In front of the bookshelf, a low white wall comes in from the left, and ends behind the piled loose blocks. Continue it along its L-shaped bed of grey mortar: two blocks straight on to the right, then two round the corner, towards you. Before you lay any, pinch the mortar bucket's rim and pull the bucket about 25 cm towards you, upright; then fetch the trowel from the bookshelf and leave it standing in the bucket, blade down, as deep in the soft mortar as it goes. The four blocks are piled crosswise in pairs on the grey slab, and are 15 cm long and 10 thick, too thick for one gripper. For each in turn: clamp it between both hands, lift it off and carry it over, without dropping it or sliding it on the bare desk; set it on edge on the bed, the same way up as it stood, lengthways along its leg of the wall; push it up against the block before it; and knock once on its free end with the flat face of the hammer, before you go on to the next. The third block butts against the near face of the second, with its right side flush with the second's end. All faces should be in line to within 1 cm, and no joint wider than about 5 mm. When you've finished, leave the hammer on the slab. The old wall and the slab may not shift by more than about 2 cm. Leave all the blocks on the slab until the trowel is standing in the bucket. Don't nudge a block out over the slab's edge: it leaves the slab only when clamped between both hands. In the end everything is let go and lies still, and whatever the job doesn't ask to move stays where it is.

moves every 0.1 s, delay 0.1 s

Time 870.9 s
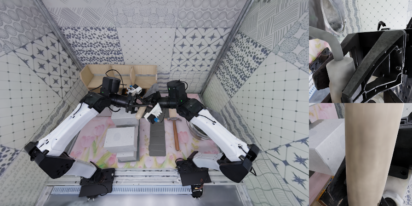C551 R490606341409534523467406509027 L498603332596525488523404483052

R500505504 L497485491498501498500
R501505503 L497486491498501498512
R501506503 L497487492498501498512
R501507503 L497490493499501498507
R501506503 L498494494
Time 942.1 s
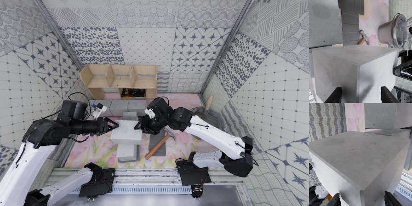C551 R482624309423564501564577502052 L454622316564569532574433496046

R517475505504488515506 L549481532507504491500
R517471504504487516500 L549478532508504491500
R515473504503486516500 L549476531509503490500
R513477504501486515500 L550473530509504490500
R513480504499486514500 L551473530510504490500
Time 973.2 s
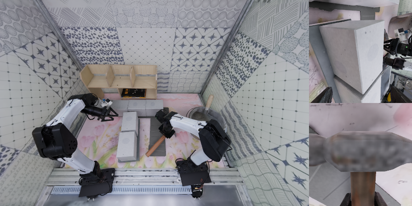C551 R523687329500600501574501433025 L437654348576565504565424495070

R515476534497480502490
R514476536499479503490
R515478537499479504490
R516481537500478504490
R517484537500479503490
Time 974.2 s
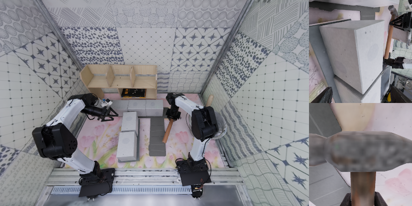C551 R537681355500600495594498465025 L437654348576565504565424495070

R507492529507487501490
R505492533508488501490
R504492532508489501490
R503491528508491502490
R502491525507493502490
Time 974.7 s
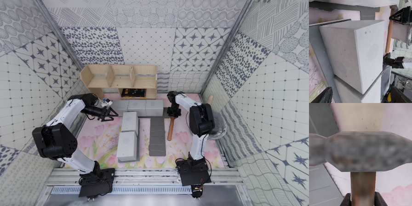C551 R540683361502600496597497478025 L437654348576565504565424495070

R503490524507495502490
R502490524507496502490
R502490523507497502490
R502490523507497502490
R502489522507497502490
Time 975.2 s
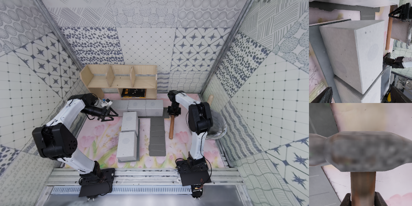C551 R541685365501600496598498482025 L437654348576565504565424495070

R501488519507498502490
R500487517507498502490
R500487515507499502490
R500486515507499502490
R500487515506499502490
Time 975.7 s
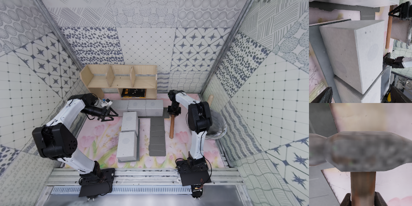C551 R541685366501600496599498484025 L437654348576565504565424495070

R500488514506499502490
R499491509505499502490
R499495504
R499496500
R499496499
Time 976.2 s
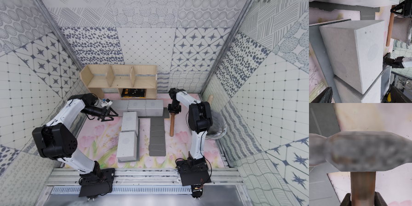C551 R541683370500600501599500485025 L437654348576565504565424495070

R499496499
R484497500501492500490
R470497499501484500490
R458495503501477500490
R449495506500472501490
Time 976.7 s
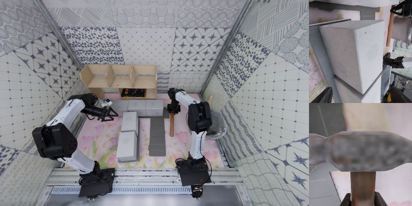C551 R538682370500600502600500492025 L437654348576565504565424495070

R479502502498488500490
R502510497498503503490
R510509493499513505490
R519506488499520505490
R518496478498525503490
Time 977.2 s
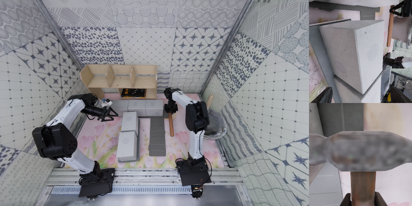C551 R536682369502600501600498498025 L437654348576565504565424495070

R513490471498528501490
R500490462496526500490
R491494455492524500490
R484498450491524501490
R481500447491525502490
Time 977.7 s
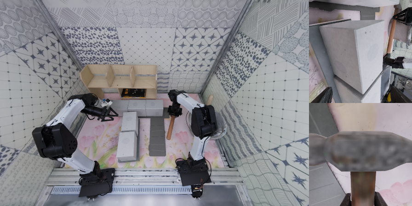C551 R540679360501600499595498470025 L437654348576565504565424495070

R482502451495526501490
R484503457499527500490
R488505459502527497490
R491508459503528495490
R492509458503528494490
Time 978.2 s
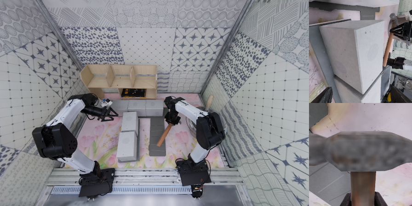C551 R532678343500600497584499446025 L437654348576565504565424495070

R494510457502528494490
R494511458502528495490
R494511458502528495490
R498509472501522495490
R500510475500520497490
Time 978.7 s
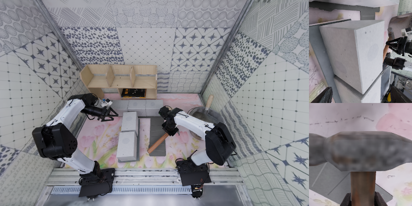C551 R526680327500600501568501426025 L437654348576565504565424495070

R502510477500518499490
R504511477499514499490
R505515481499511499490
R506519488500509499490
R505523490500507500490
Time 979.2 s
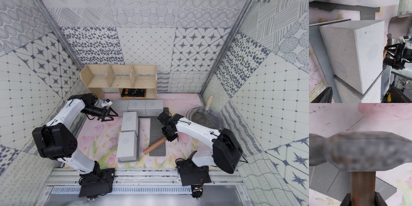C551 R525682322497600505555505417025 L437654348576565504565424495070

R504517492500504499490
R505514493498503497490
R506512493497502496490
R508513491496502495490
R511515488495501493490
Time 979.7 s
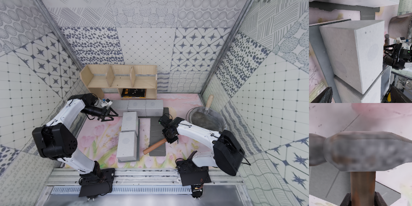C551 R526685321495600507552508415025 L437654348576565504565424495070

R513516487494501493490
R512516488494501493490
R511514489495501493490
R510512491495501493490
R509511491495501494490
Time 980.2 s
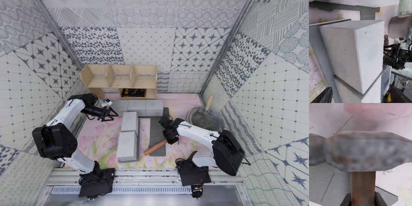C551 R527687320497600505552506415025 L437654348576565504565424495070

R509511491495501494490
R509511491495501494490
R509511491495501493490
R509510492496501494490
R507506494498501496490
R505502497
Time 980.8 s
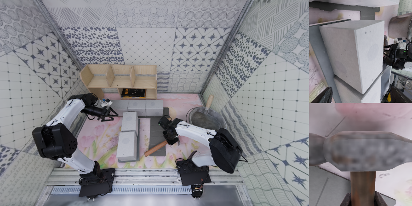C551 R528690318500600502551502414025 L437654348576565504565424495070

R503500499
R502499500
R502499500
R500508500 L500500500500500500509
R499516500 L500500500500500500509
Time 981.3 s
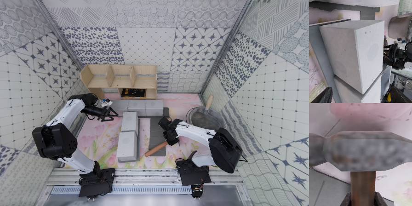C551 R529690318501600502551501414025 L437654348576565504565424495072

R499521499499500500490 L500500500500500500505
R499521500
R498514501
R498510502500500502490
R500506499498500500531
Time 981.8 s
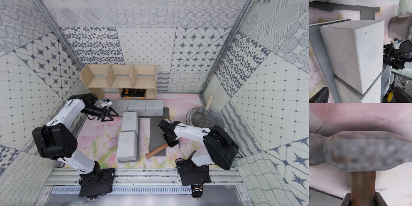C551 R530697317503600500551498414025 L437654348576565504565424495078

R503505496497501499531
R501496493497501499526
R500487491496502499500
R492476490497501500500
R485468491499499502500
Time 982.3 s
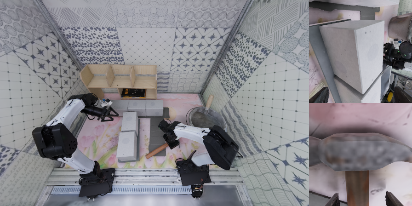C551 R530695316506600499550497414055 L437654348576565504565424495078

R476468494500494506500
R473472497500491509500
R469477505502488512521
R464479510504485516521
R461479515505481519511
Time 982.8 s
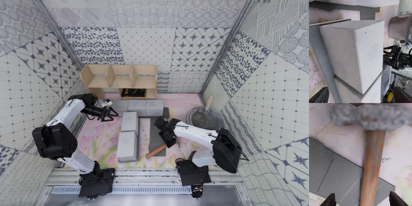C551 R521684317498600505557505418069 L437654348576565504565424495078

R458478518506478521500
R455479520506476521500
R454481520506475521500
R454481520506475521500
R454482519506475521500
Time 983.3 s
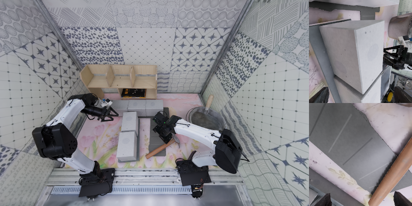C551 R509676323478597511572524434075 L437654348576565504565424495078

R454479520507475522500
R454476520508475523500
R454475521509474523500
R454474520509474523500
R453473520509474524500
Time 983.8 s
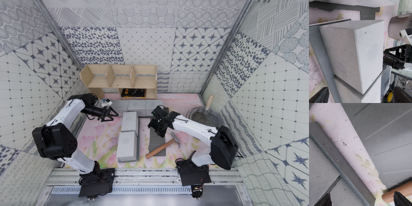C551 R498669329458590511579543456075 L437654348576565504565424495078

R453471520510473525500
R453470520511473525500
R454469520512472525500
R454468519512472526500 L503502501500498501500
R455467519512472526500 L507505502499497502500
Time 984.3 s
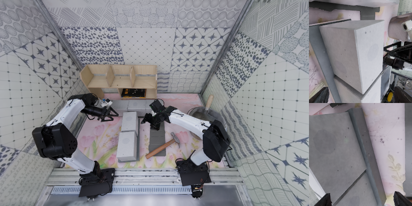C551 R485661335438578505577562481075 L437654348576565504565424495078

R460471520510477523500 L517509500496494503500
R465474521509482519500 L525512499494492504500
R475481515507487515500 L521510499495493504500
R483485508505490512500 L510505504498494503500
R489489504504492510500 L501502508500495502500
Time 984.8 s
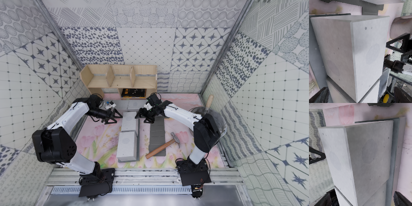C551 R476655342427568499568573500075 L443657345574567504567426503078

R490491504503494509500 L499502506501497502500
R490491504503494509500 L499502504
R490491505502495508500 L499502503
R490494504502496507500 L501503502
R490497502502497505500 L503504502
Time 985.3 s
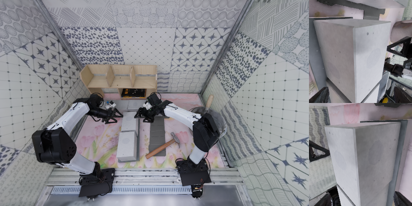C551 R474654342424565498565576504075 L443657346573568506568427506078

R486505500502498503500 L509509504501499500500
R483511499 L512512506502499500500
R484514499500500501500 L514511506
R485512497 L512509507
R487509497 L510507507503499500500
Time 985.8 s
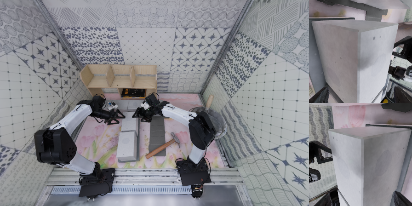C551 R470656344422562498562578507075 L446662347572569507568427507078

R489509497 L509507505
R490510497 L509506504
R491510497498501500500 L509505504
R494508497 L507503503
R495508497 L506503500501501500500
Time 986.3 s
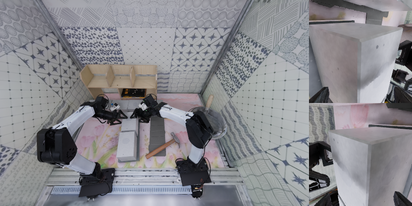C551 R466658343421561498561579508075 L449665348572569508568427507078

R496508494 L505503498500502500500
R496509493497500498500 L505502497
R498510493497500498500 L504501498
R499510494497501497500 L503501498
R500508495497501498500 L502500499
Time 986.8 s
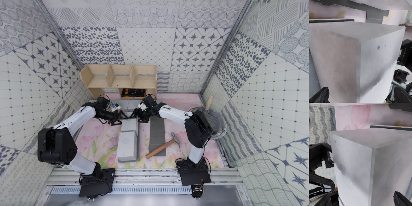C551 R465658344420560498560580508075 L450666347572569507568427507078

R500507495497501498500 L502500499
R500507495498501498500 L502500499
R500507495498501498500 L502500499
R500507496
R501505498
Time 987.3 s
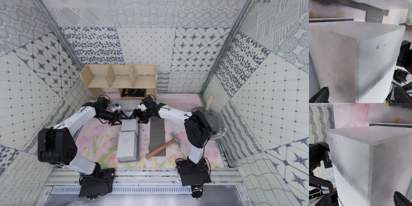C551 R465659342421561497561579507075 L450666347572569507568427506078

R501502500
hold
hold
hold
R498496500501499501482 L501498501501501499483
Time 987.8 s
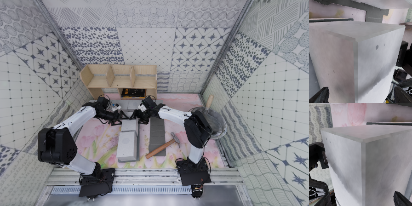C551 R465660342421562497562579506075 L451666347572569507568427506078

R496493500501498502482 L503495501501501498483
R494490500501498503490 L504492502501501497490
R492487500502498504500 L505490502502501496500
R492487500502498504500 L504490503502501496500
R493487500502498504500 L504490503501501496500
R493487500502498504500 L504490503501501496500
R493487500502498504500 L504490503501501496500
